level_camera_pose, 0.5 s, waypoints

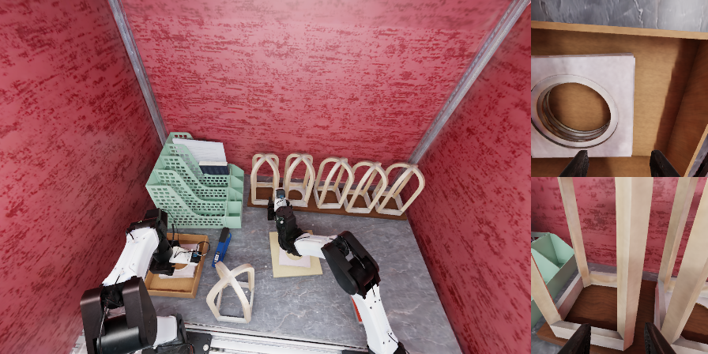R 68 763 599, -17 15 97, 99 0 17, 39. L -304 788 314, 1 100 0, 0 0 -100, 45. Camera 872, 2 72 69, 100 -3 0
R517691400483515597599500517039 L424697328501600500500500400045

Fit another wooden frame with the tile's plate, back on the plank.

R517693411501516599600500499039
